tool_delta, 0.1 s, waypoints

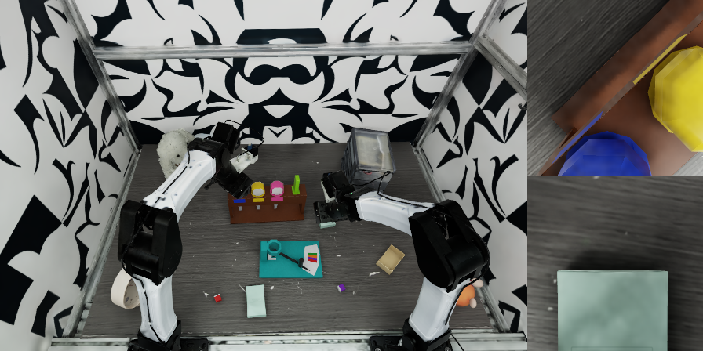R 210 840 522, -7 89 44, 99 0 17, 70. L -79 728 544, 23 93 27, 75 1 -66, 63. Camera 889, 0 78 63, 100 0 0

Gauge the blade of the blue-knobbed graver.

R511499488501504501501 L500497511501503501499
